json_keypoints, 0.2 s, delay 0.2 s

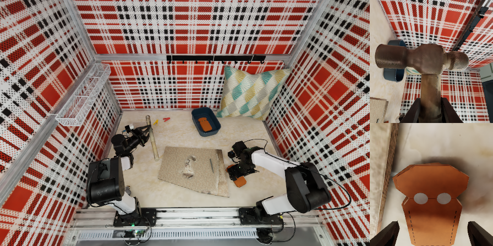R 203 -242 29, -1 -1 -100, 37 -93 0, 82. L 394 258 222, 76 -65 2, 4 7 100, 21. Camera -123 75 884, 64 -1 -76, -1 -100 1
{"right": {"points": [205.1, -240.8, 148.7, 184.7, -194.4, 28.5, 222.2, -289.8, 28.9]}, "left": {"points": [302.6, 335.2, 220.6, 394.9, 259.0, 243.0, 393.4, 256.3, 201.8]}}

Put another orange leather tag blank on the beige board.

{"right": {"points": [208.5, -239.5, 142.2, 188.5, -193.0, 22.0, 226.5, -288.0, 22.5]}, "left": {"points": [302.6, 335.1, 220.7, 394.5, 258.3, 232.5, 393.8, 256.9, 212.5]}}
